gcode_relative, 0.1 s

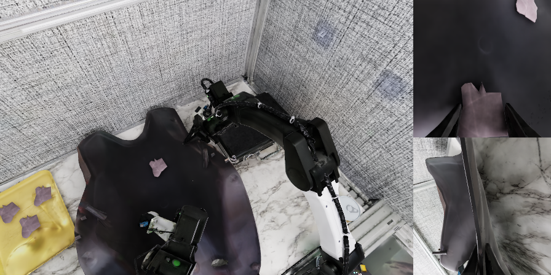R 515 -141 111, 18 80 -57, -39 -47 -79, 8. L 312 -12 68, 56 -22 -80, 49 -70 53, 51. Camera 152 -2 752, 46 -27 -85, -51 -86 -1

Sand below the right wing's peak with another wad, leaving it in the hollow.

T1 G91 G1 X0.0 Y0.0 Z0.0 A0.0 B0.0 C0.0 S1.2
T2 G91 G1 X0.3 Y-0.1 Z-0.2 A0.0 B0.0 C0.0 S11.2
